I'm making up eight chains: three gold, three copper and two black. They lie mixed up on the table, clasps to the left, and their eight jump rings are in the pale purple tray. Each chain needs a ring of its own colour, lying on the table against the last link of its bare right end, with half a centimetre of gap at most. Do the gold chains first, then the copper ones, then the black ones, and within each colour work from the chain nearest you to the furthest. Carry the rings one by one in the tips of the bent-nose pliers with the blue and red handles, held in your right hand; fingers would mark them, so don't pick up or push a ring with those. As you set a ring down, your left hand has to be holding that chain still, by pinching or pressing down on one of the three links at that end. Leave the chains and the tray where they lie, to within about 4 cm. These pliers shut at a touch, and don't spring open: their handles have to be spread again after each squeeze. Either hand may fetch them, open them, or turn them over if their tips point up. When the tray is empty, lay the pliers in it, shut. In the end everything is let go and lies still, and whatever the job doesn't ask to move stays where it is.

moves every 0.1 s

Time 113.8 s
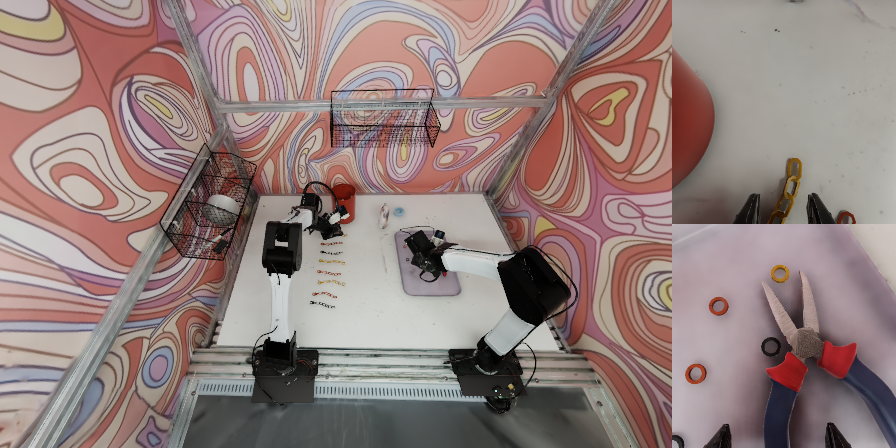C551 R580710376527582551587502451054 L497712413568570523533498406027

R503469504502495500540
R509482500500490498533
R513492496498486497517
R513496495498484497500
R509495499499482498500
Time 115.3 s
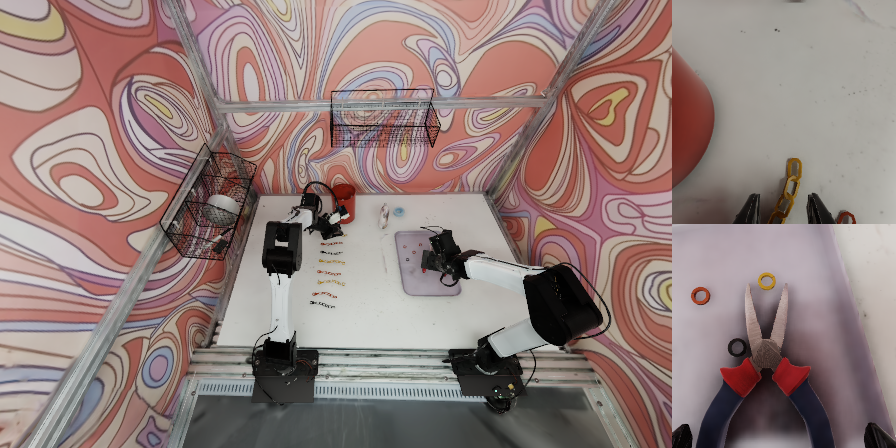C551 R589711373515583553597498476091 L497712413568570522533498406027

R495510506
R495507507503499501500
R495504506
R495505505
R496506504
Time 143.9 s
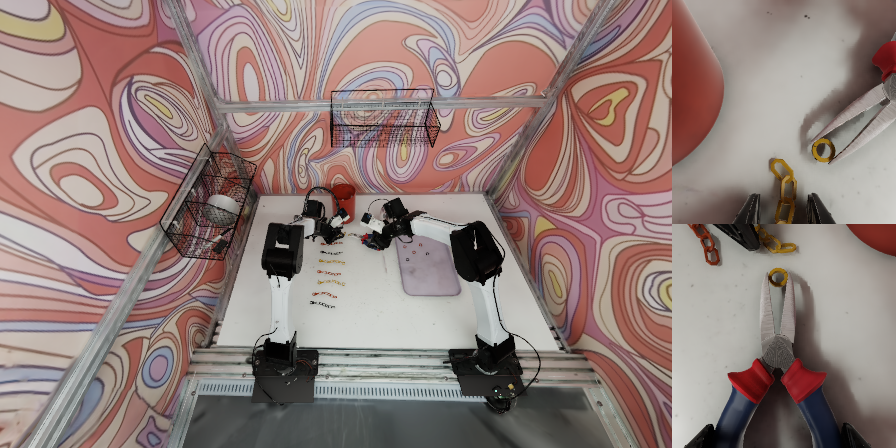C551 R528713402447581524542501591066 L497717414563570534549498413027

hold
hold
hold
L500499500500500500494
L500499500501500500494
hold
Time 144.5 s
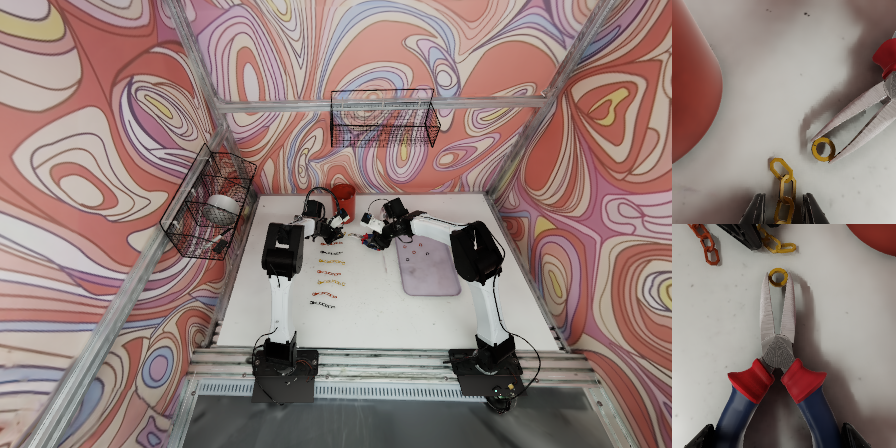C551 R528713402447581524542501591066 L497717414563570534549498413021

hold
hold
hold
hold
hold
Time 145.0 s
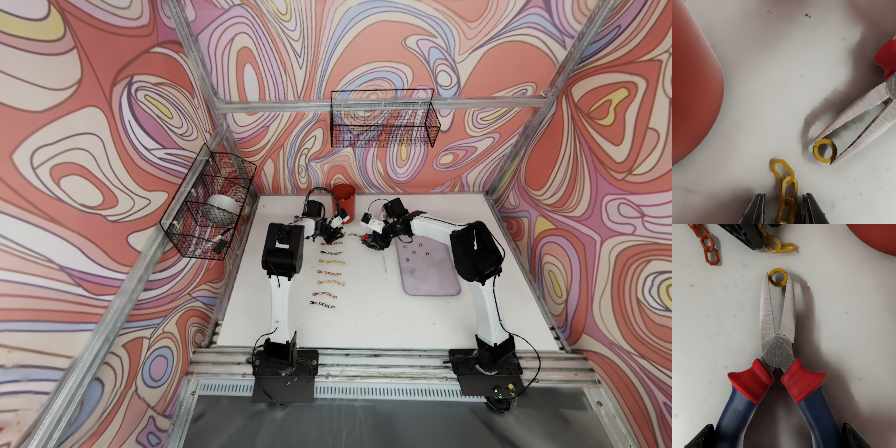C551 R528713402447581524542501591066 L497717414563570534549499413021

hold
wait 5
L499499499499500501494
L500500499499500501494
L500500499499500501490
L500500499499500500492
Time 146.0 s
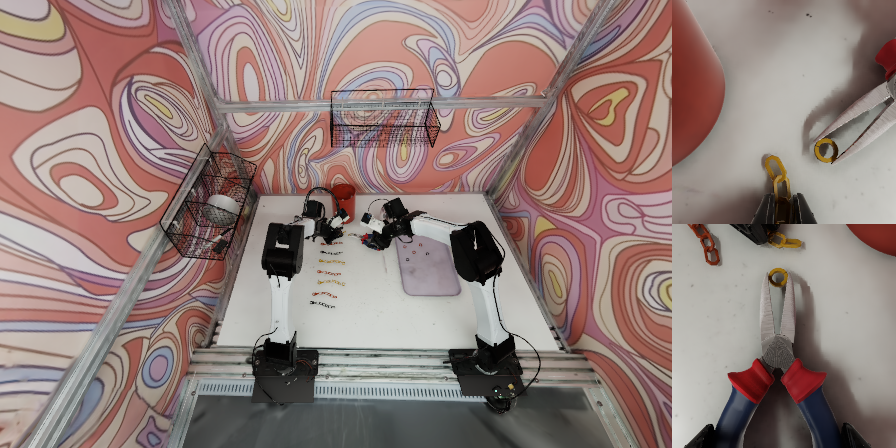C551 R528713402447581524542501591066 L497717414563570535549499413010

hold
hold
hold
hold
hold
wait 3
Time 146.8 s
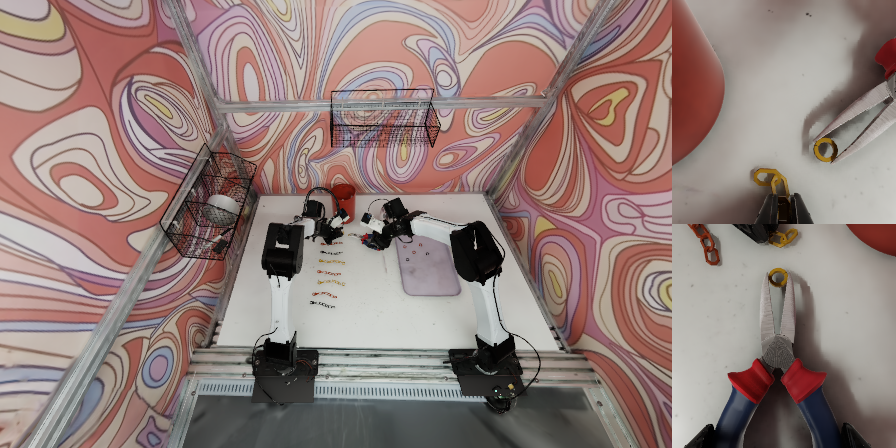C551 R528713402447581524542501591066 L497717414562570534549499413009

hold
hold
hold
hold
R497500504
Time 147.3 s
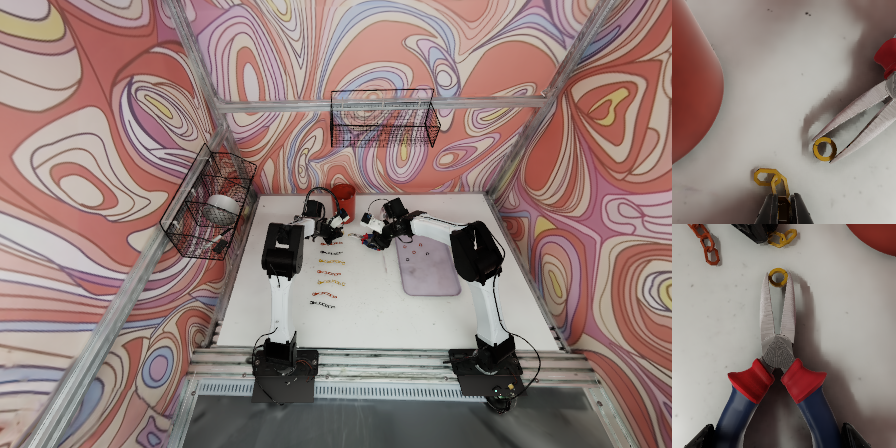C551 R528713402447581524542501591066 L497717414562570534549499413009

R494500509
R493500512
R494502509
R495503505
R496504503
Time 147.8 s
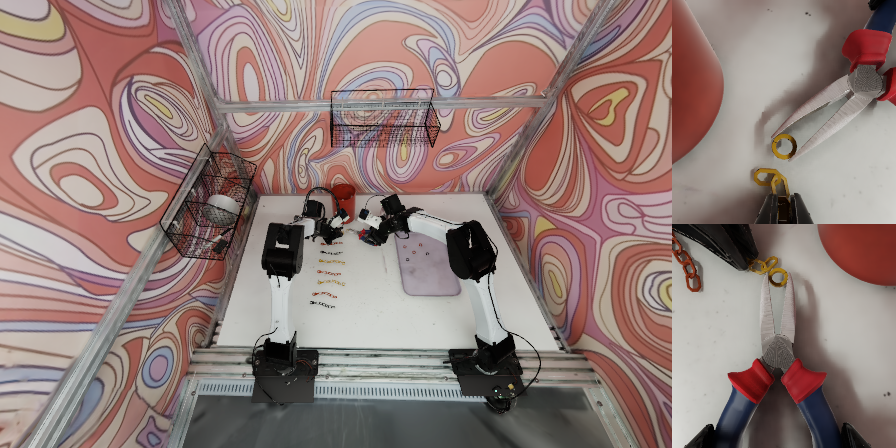C551 R526712407446580526542499591066 L497717414562570534549499413009

R496504502
R496505502
R497507502
R497506500
R499506497
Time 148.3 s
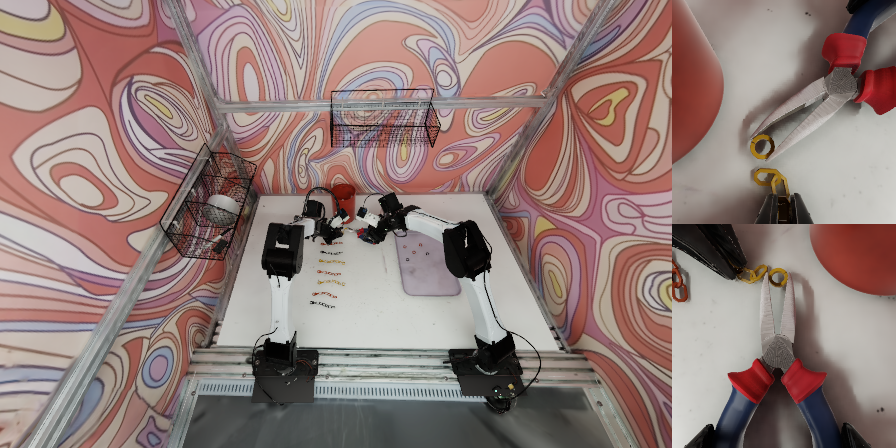C551 R524713409446580525542500591066 L497717414562570534549499413009

R499504496
R499503497
R499503497
R499503497
R499502497
R499502497
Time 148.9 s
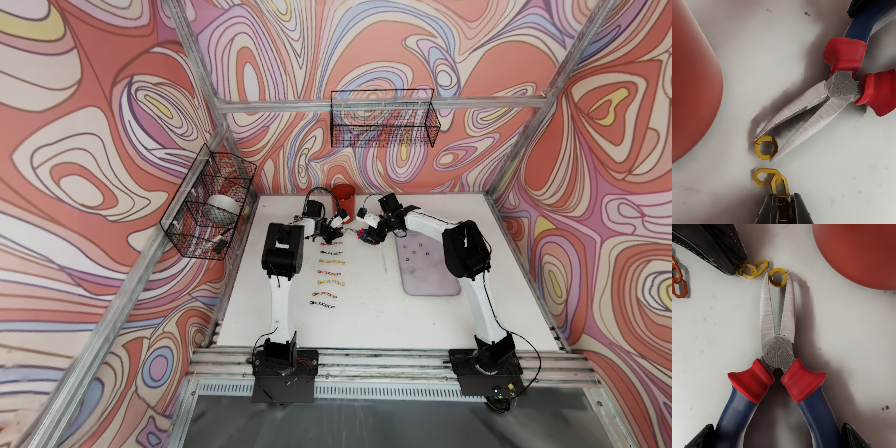C551 R525714409447581525542500591066 L497717414563570534549498413009

R499501498
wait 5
R500501500
R500502499
R500502499
R500503499
R500503499
R500503499
R500503499
R500503498
R500503499
R500503499
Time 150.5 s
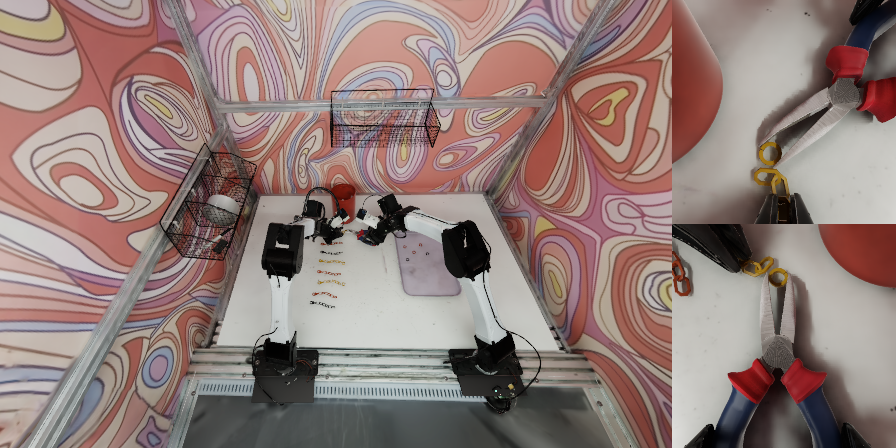C551 R524714408447581524542501591066 L497717414563570534549498413009

hold
hold
hold
hold
hold
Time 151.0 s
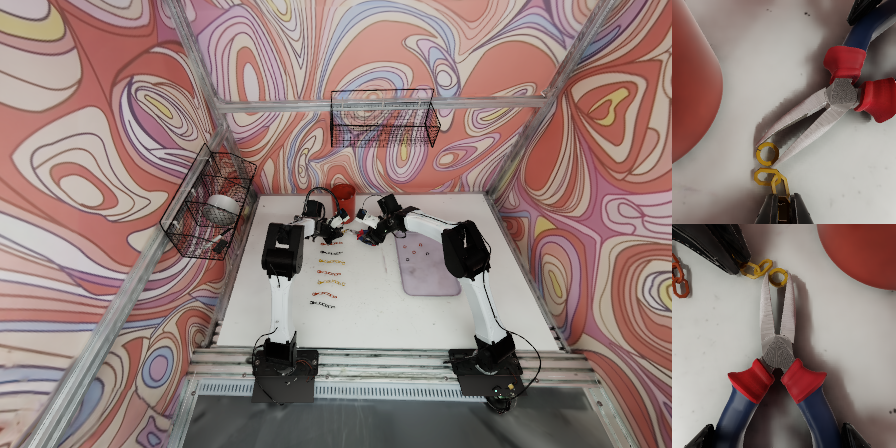C551 R524714408447581525542500591066 L497717414563570534549498413009

R501501499500500500507
hold
R501501498500500500514
R502501497
R501500497
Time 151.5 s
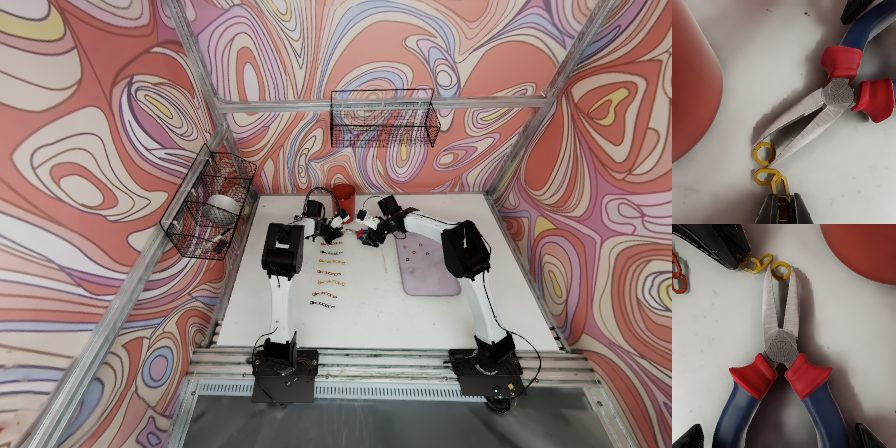C551 R524716408447581524542500591079 L497717414563570534549498413009

R500496500500500500496
R500494501500500500504
R500493501
R498476503504500502500
R497459505507500504500
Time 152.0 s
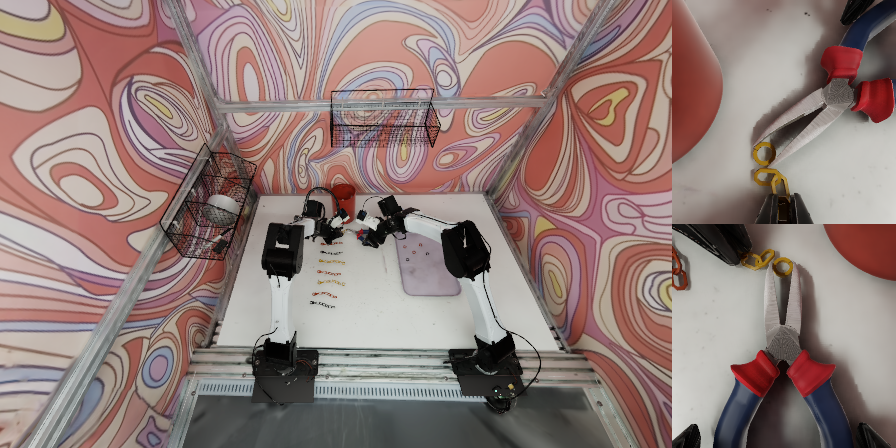C551 R524715408447581524542501591082 L497717414563570534549498413009

R497447506509500505500
R497439506510500505500
R502453501505500502500
R507472496499500498500
R512488493494499495494
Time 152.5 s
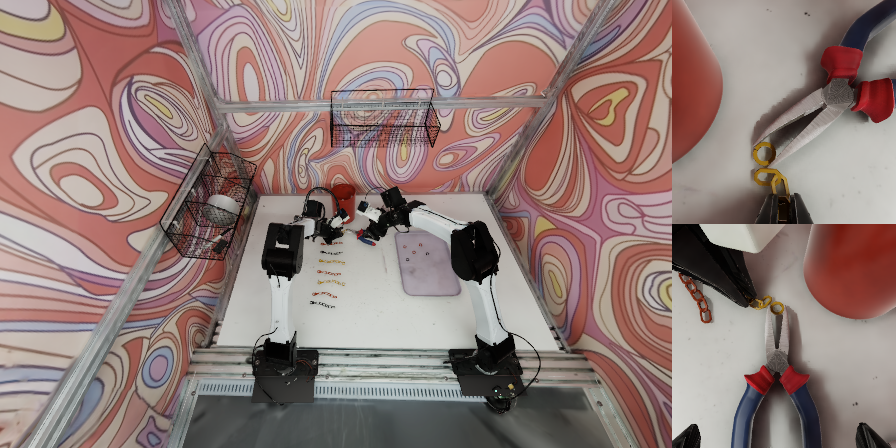C551 R524702409445578528542497591081 L497717414563570534549498413009

R516497490492499494494
R514503493494500495489
R511510495496499496489
R508512498498499497489
R507516500499499498489
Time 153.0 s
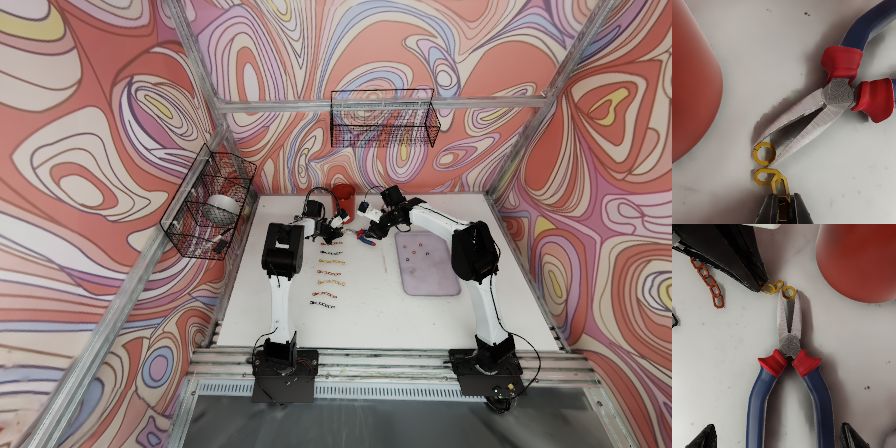C551 R525702406447582524542501591063 L497717414563570534549498413009

R507520500499500498489
R507521502500500498489
R505523504501500499489
R505523506501500499489
R505524505501500499489
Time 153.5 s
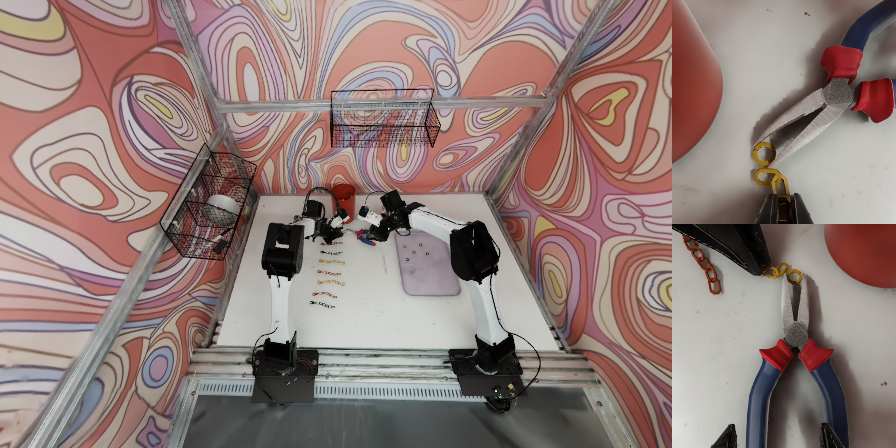C551 R526708405448582523542501591042 L497717414563570534549498413009

R505523505500500499489
R505520505500500499489
R505519505500500499489
R505519504500500499489
R506520504500500498489
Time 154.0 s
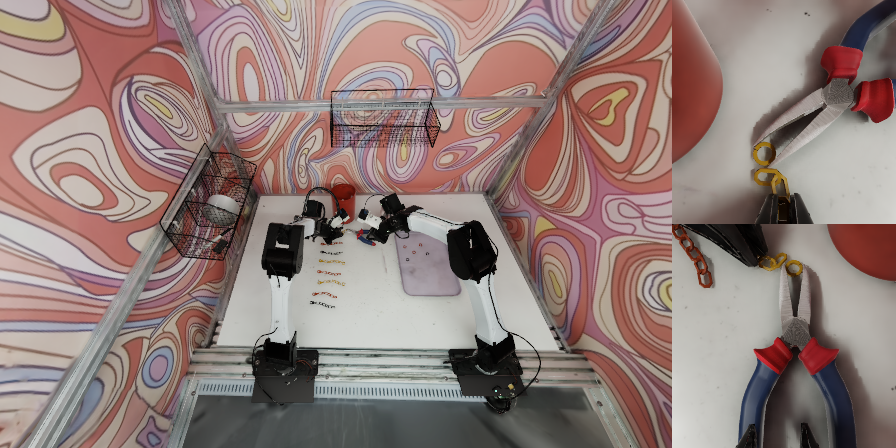C551 R526711405447582523542501591022 L497717414563570534549498413009

R506521504500500498489
R506518503500500498489
R506515503500500498492
R506513503500499498494
R506512503500500498495
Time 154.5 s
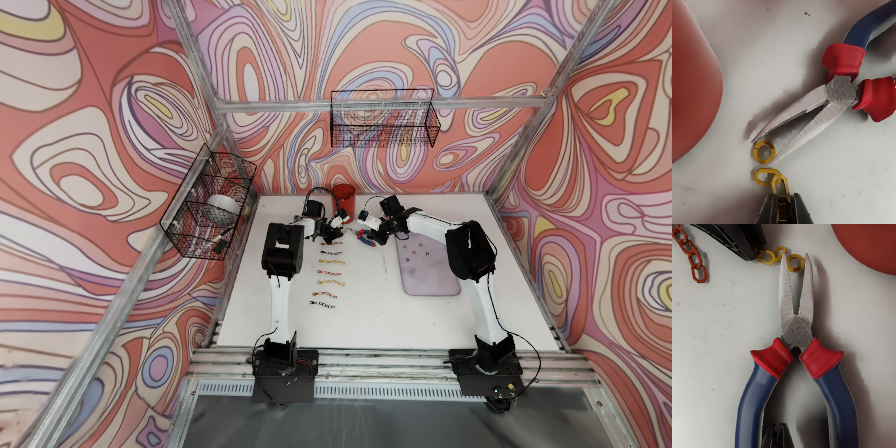C551 R526713405447582524542501591001 L497717414563570534549498413009

R506512503
R506512503
R506511502
R505507502
R503502502
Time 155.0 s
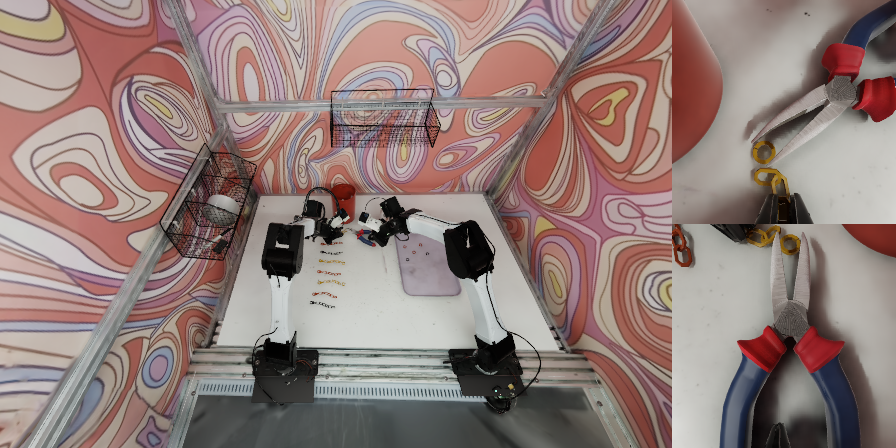C551 R527716406449583523542501591000 L497717414563570534549498413009

hold
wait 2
R501499502
R502498504
R502498504
R501497504
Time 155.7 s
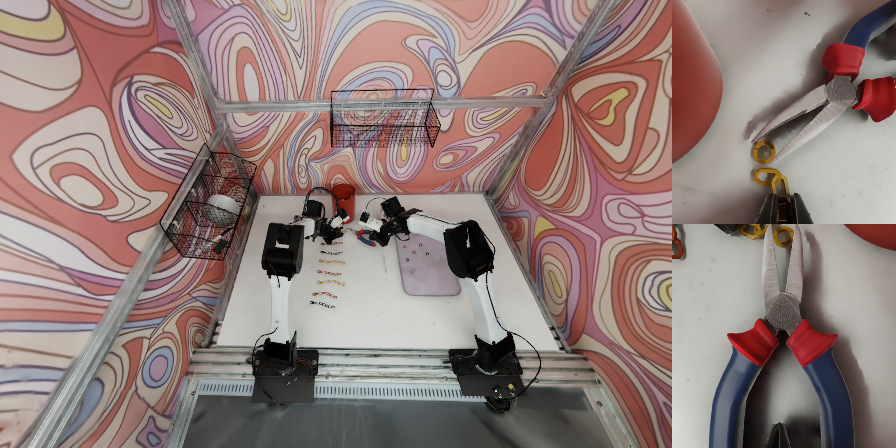C551 R528717406449583523542500591000 L497717414563570534549498413009

R499496503
R498495502
R498496501
R498495501
R499496501
R499498500
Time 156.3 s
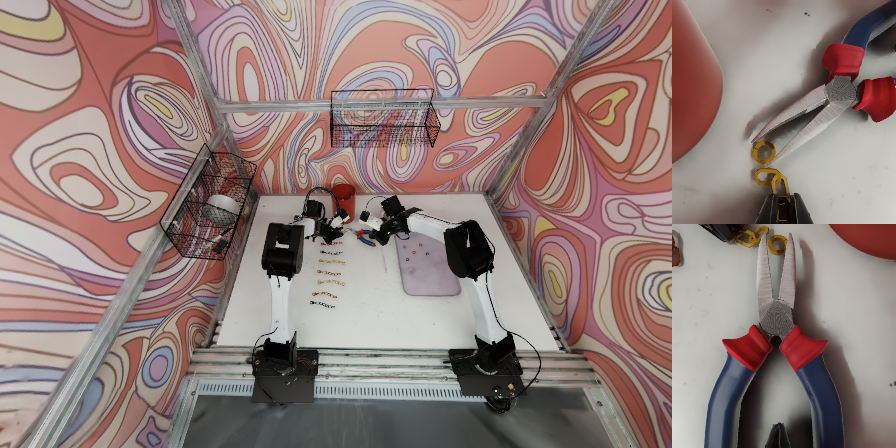C551 R528716407449583524542499591000 L497717414563570534549498413009

R500500499499499500540
R500501498499499500540
R500500499499499501529
R500500499499500501507
hold
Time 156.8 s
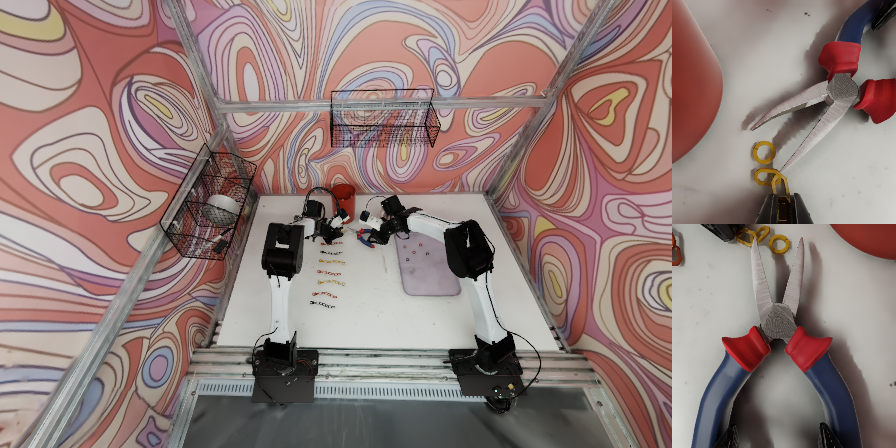C551 R528716407449583524542500591043 L497717414563570534549498413009

hold
hold
hold
R500500499500500500494
R499500499500500500494
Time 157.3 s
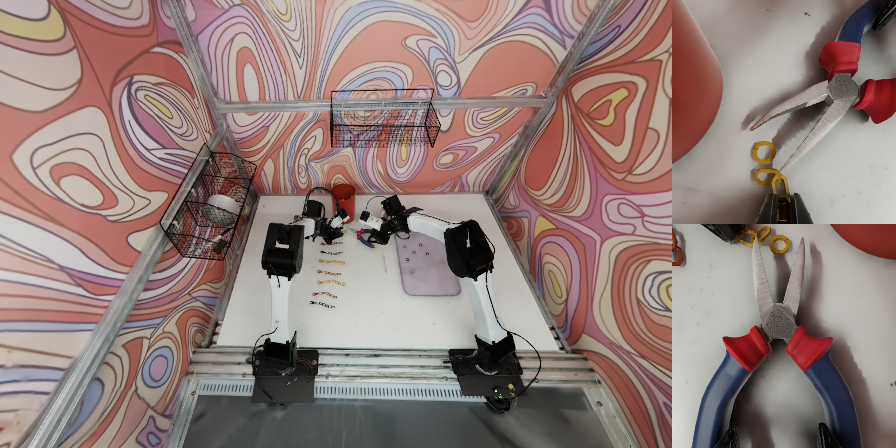C551 R528716407449583523541500591040 L497717414563570534549498413009

R498484502503500502489
R497467504506500503490
R497454505508500504493
R497441506510500505500
R494443504509504504504
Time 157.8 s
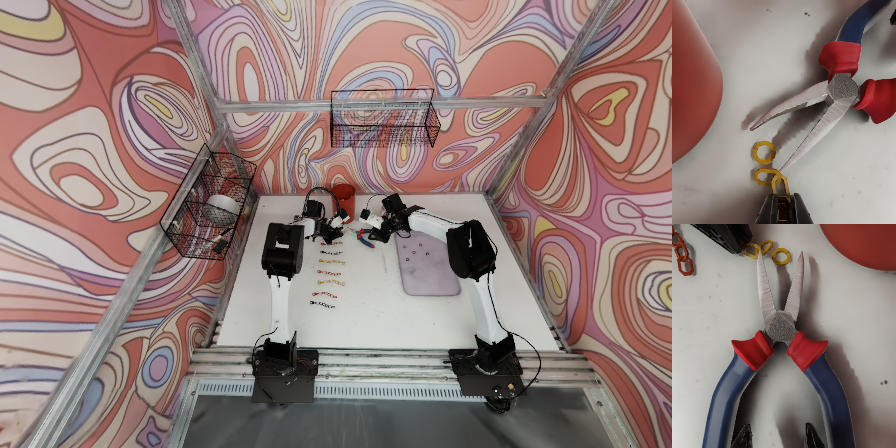C551 R528711407447581525541499591029 L497717414563570534549498413009

R491452501507507504500
R488466496503512502510
R487478492500516500508
R484484488499519498512
R485484489499521498508
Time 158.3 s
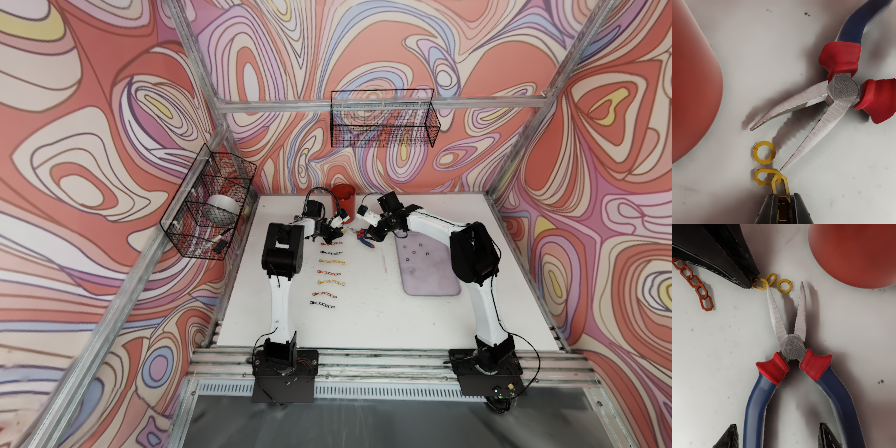C551 R523706404451582529553501585044 L497717414563570534549498413009

R486488491500524498509
R487492492501526499505
R493492497503521499500
R497490502505515501500
R504489510507506502500
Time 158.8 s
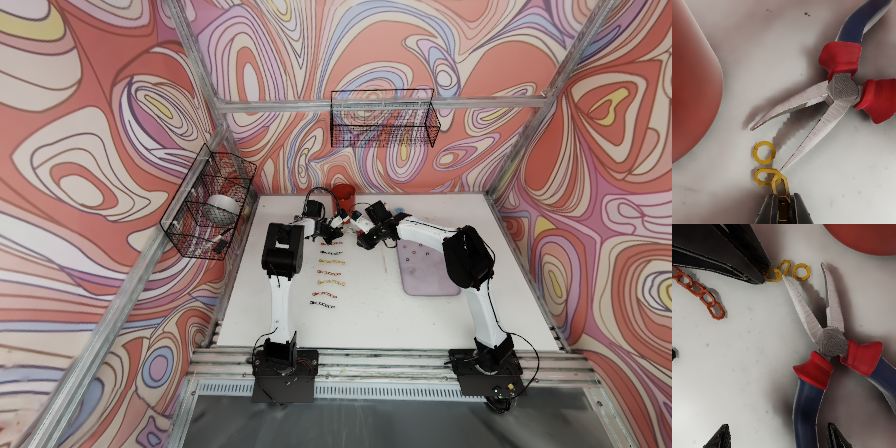C551 R519711399460585533568503573051 L497717414563570534549498413009

R508493513507499502500
R505496512507498502500
R503499511507498502500
R500503506506499501500
R498505503505499501500
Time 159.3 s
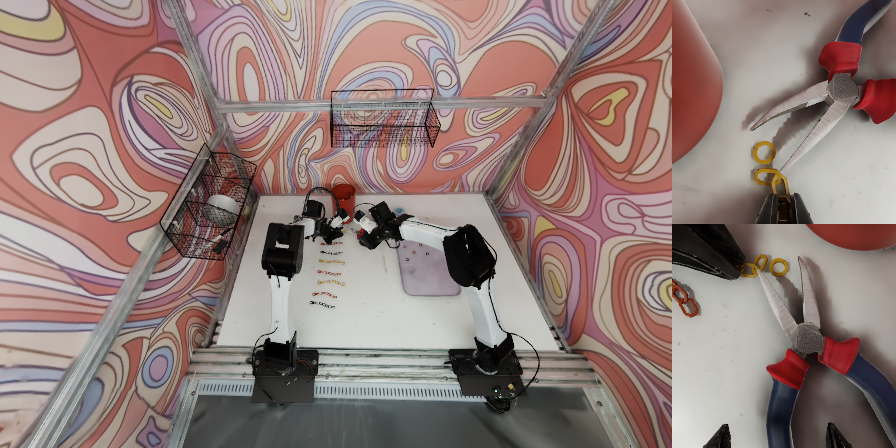C551 R522713402459584535568502573051 L497717414563570534549498413009

R497503503504499501500
R497503503504499500500
R497506503504499500500
R498509502503499500500
R499512502
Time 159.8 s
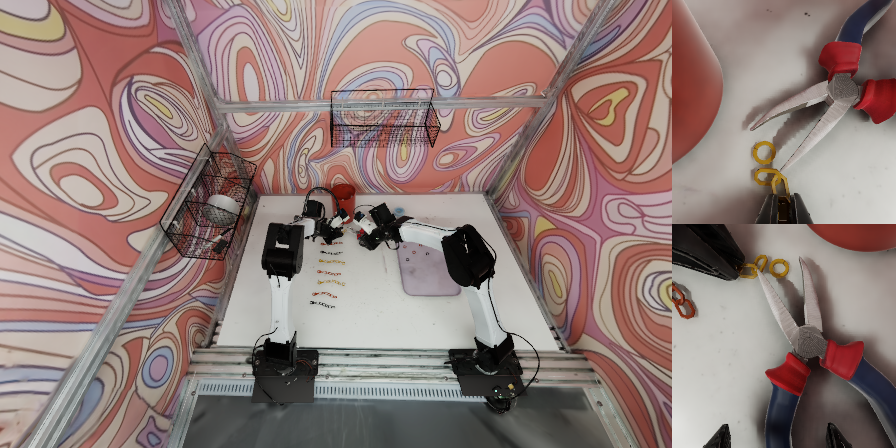C551 R521714402458583536567502574051 L497717414563570534549498413009

R499509502
R498505502503500499500
R498501501503500500500
R499500502503500500500
R500501502503500499500
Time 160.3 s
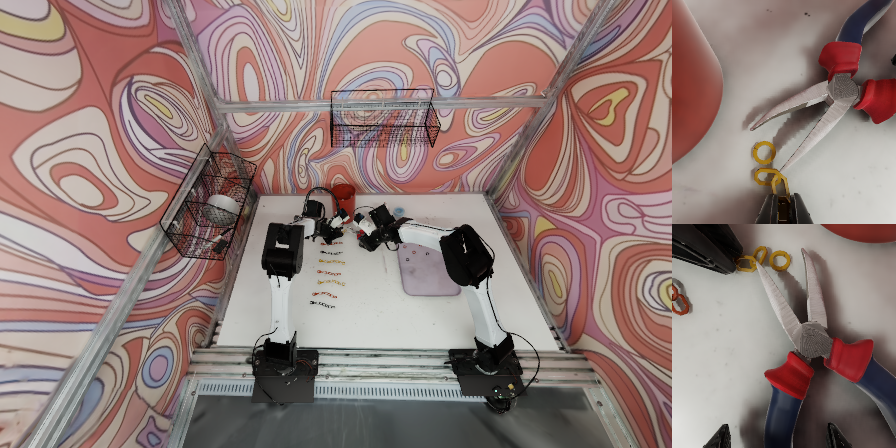C551 R521716402458583536567502574051 L497717414563570534549498413009

R499500502503500499500
R500500502503500499500
R501500502
hold
R500498501
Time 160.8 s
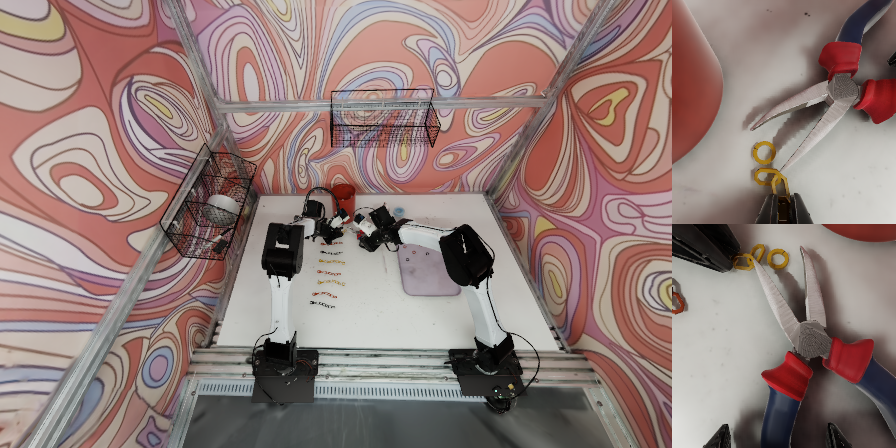C551 R521717402458583537567501574051 L497717414563570534549498413009

R499497501
R499497500
R499497500
R498498499
R498498499500500501492
R499498499500500501492
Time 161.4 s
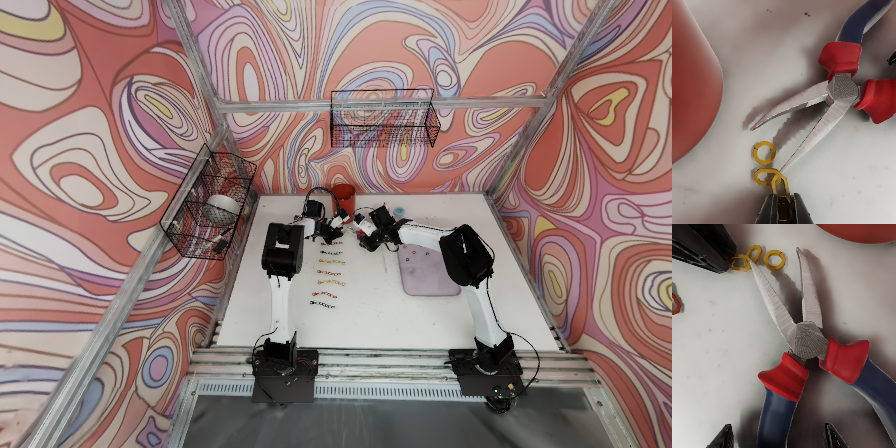C551 R521717403459583538567500574046 L497717414563570534549498413009

R499498499500500501484
R499498500500500500484
R499498500500500500484
R500498500500500500484
R500498500500500500484
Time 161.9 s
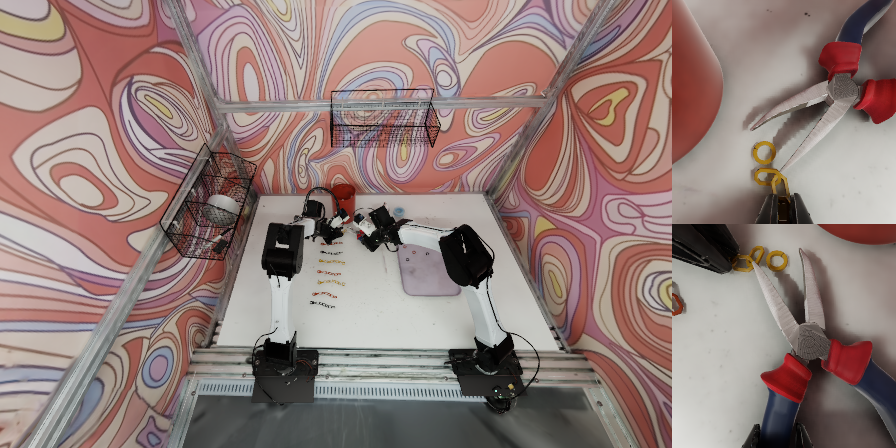C551 R521717402459583538567500574017 L497717414563570534549498413009

R500498500500500500487
R500498500500500500489
R500498501500500500493
R500498501500500500493
R499483502503500503493
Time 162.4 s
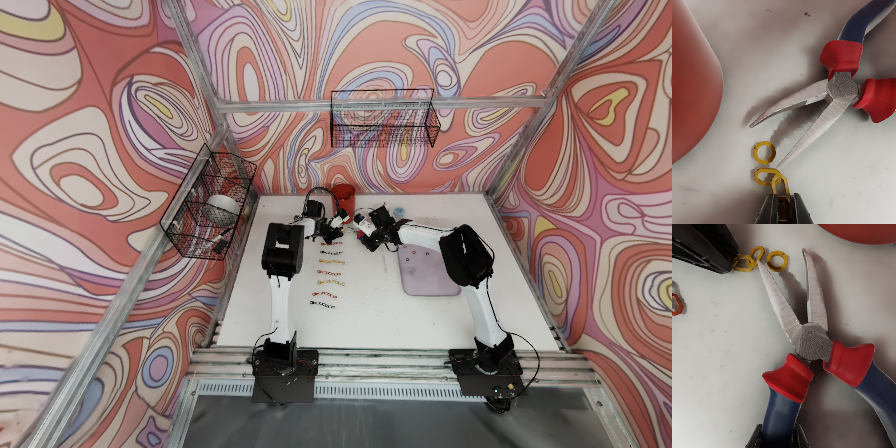C551 R521717402459583538567500574016 L497717414563570534549498413009

R498468504507500505490
R498468504507500505490
R496454507509500507490
R494444510510500508490
R495452509509500507490
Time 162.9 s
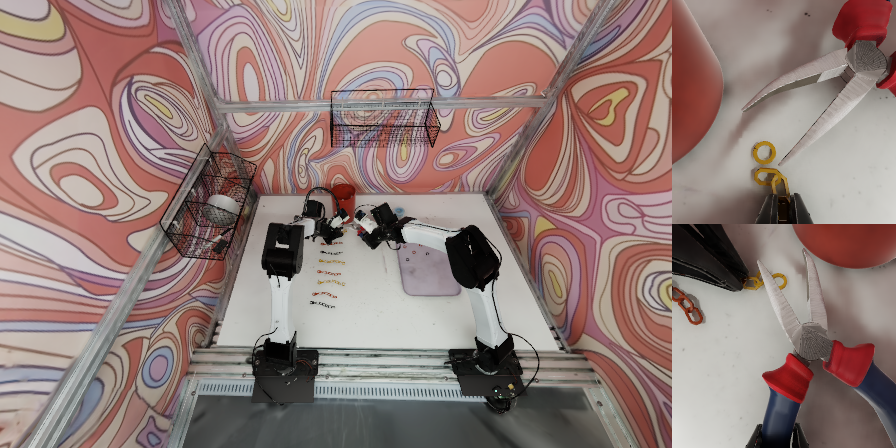C551 R521709402456580541567499574016 L497717414563570534549498413009

R505460501507503505490
R514468495504505504490
R526476486502509502490
R533480484502512502490
R532483486502512502490
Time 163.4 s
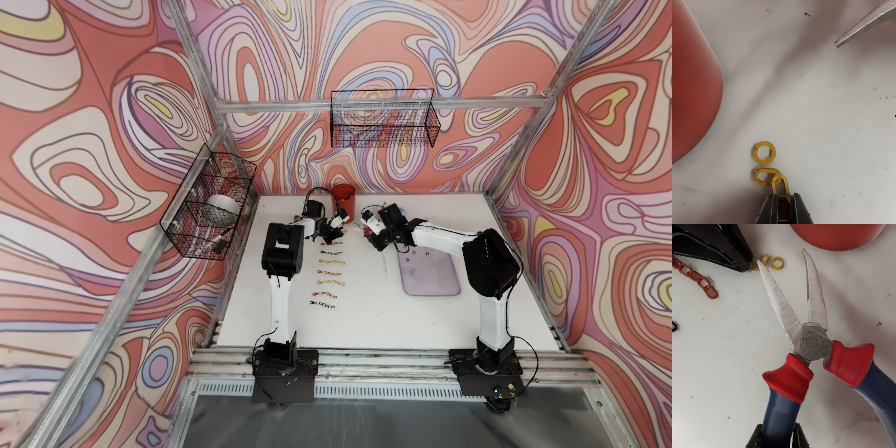C551 R527704396458580542570499571016 L497717414563570534549498413009

R532483489503513503490 L500500500500500500519
R533483491504514504490 L500499500500500500519
R538483490504515504490 L500499500500500500511
R526482498504512504490
R525482498505512504490
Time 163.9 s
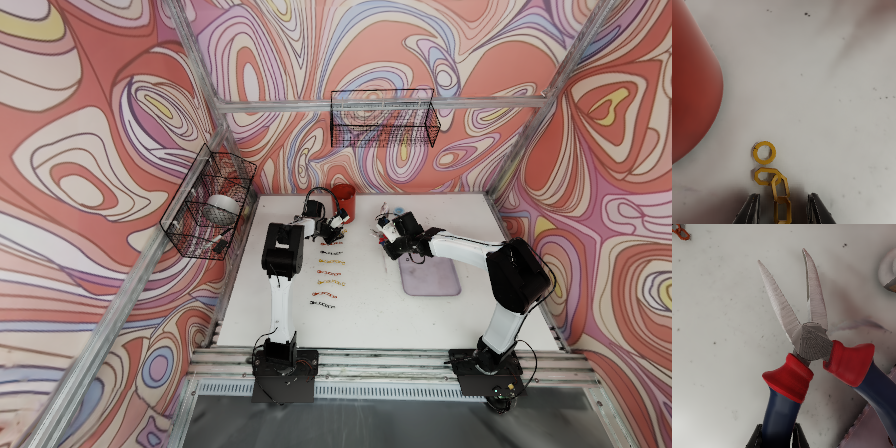C551 R541703386466582545579499561016 L497717414563570534549498413027

R528484495504512503490
R537489486502514502490
R528488494503512503490
R528489493503512502490 L500495501
R531492490502513502490 L500492501502500500500
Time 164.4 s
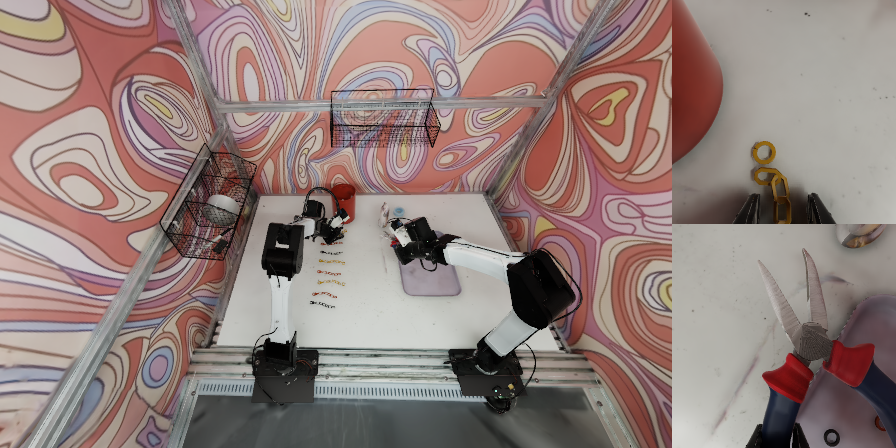C551 R551701379471583548586499551016 L497717414563570534549498413027

R539495484501514501490 L500488502
R530493491502512501490 L500488502
R529496491502512501490 L500483503504500500500
R530501489501512501490 L500478504505500500500
R538506483500514500490 L500473505506500499500
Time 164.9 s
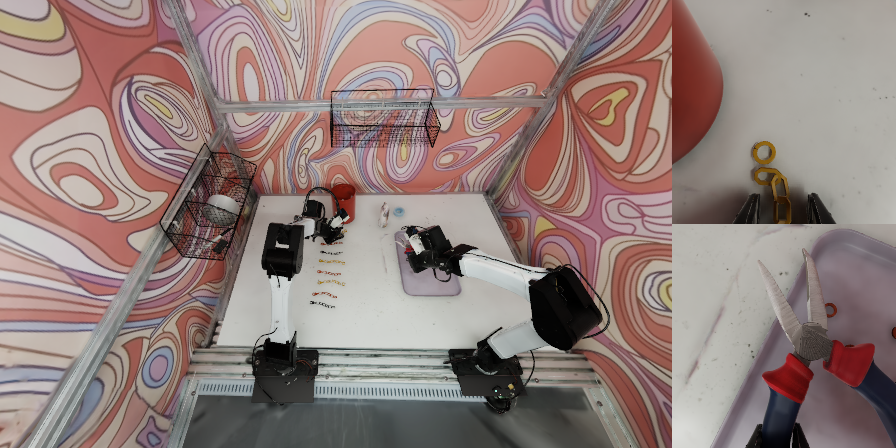C551 R563702371478584550591500541016 L497717414563570534549499413027

R529502491501511501490 L500474504506500499500
R525504494502510501490 L500473504506500499500
R521507495502509501490 L500476504505500499500
R522510494502510501490 L500478503505500500500
R518505498503508501490 L500479503504500500500
